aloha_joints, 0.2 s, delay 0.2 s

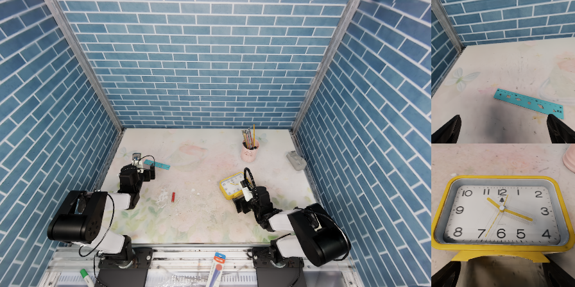R joints 20 78 7 31 -6 -5, 266 -190 25, 68 36 -64, 47 -88 0, 91. L joints -2 88 22 45 -9 4, 389 315 112, 92 11 -36, 7 -99 -12, 92. Camera -135 -42 899, 65 -1 -76, -1 -100 1
[-0.031, 1.529, 0.386, 0.780, -0.159, 0.068, 1.00, 0.354, 1.364, 0.131, 0.543, -0.105, -0.090, 0.99]

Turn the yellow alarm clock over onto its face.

[-0.031, 1.529, 0.386, 0.780, -0.159, 0.068, 1.00, 0.363, 1.379, 0.159, 0.552, -0.098, -0.086, 1.00]
